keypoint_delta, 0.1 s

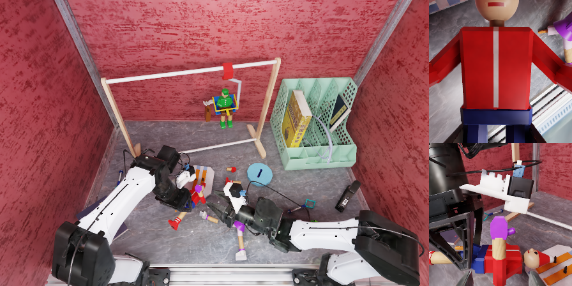R 11 688 326, -86 10 49, 50 11 86, 45. L -92 733 320, 39 92 -7, 81 -37 -46, 50. Camera 890, 1 77 63, 100 -2 0

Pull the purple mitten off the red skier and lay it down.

R483500501505507513505504503 L500500500466516519534484481
